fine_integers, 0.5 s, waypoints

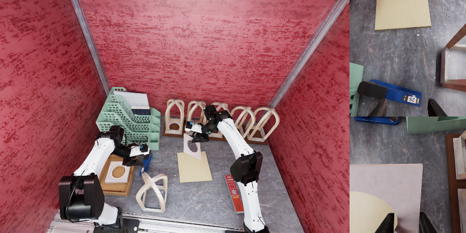R 434 -37 161, -3 57 -82, 100 2 -2, 27. L 276 235 157, 11 -64 -76, -99 -12 -5, 45. Camera -78 53 872, 69 4 -72, 9 -100 3
43360,-3673,16074,-18545,-18737,-5565,2667,27558,23539,15672,19288,-17498,7613,4486

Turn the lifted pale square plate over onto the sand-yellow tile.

39366,-5543,7592,-21618,-21655,-856,0,22210,34537,9973,22354,-20126,2065,4508
